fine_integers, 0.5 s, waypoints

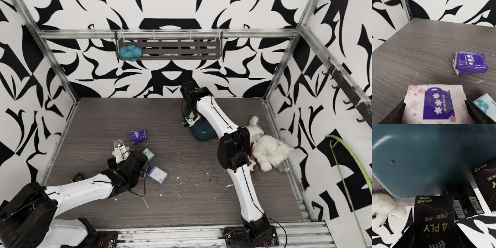R 520 -179 137, 44 -43 -79, 84 50 19, 37. L 313 212 109, 82 37 -44, 38 -92 -7, 64. Camera -117 -31 879, 61 -4 -79, -4 -100 2
51953,-17851,13710,12950,21203,-1965,3704,31331,21206,10890,-24309,-4225,-14835,6440

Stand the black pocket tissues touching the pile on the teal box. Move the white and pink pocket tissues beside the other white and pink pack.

51395,-19941,12613,10770,21386,-4604,3219,31330,21253,10172,-22044,-5400,-17192,5843
